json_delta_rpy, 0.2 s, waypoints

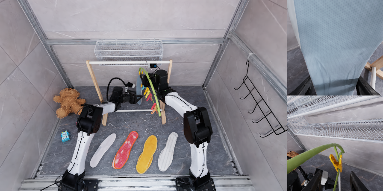R 573 -50 285, 83 52 -18, 47 -85 -24, 47. L 581 -3 86, 49 -83 -26, -79 -55 28, 66. Camera -130 -33 895, 66 -1 -75, -2 -100 0

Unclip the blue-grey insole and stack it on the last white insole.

{"right": {"position": {"x": -1.8, "y": -1.4, "z": 9.8}, "rotation": {"roll": 0.4, "pitch": -1.1, "yaw": -0.1}}, "left": {"position": {"x": -0.6, "y": 1.1, "z": 4.8}, "rotation": {"roll": 0.0, "pitch": -0.2, "yaw": -0.2}, "grip": 0.68}}
